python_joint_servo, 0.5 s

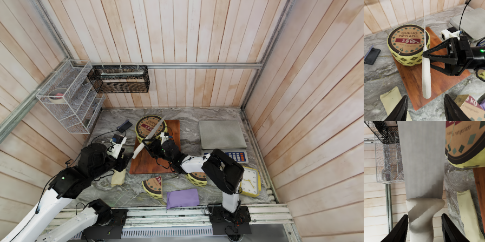R joints 52 106 53 47 -8 91, 310 120 183, 51 85 -12, -11 -8 -99, 42. L joints -32 42 52 -45 -4 -2, 221 178 258, 72 -39 -57, -48 -88 0, 51. Camera -114 -66 890, 63 -2 -77, -2 -100 0
right.servo_j([0.900, 1.853, 0.918, 0.820, -0.132, 1.595])
right.gripper.move(0.042)
left.servo_j([-0.565, 0.739, 0.914, -0.783, -0.066, -0.037])
left.gripper.move(0.051)

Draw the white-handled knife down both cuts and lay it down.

right.servo_j([0.904, 1.837, 0.914, 0.913, -0.116, 1.600])
right.gripper.move(0.019)
left.servo_j([-0.566, 0.739, 0.914, -0.783, -0.066, -0.037])
left.gripper.move(0.052)
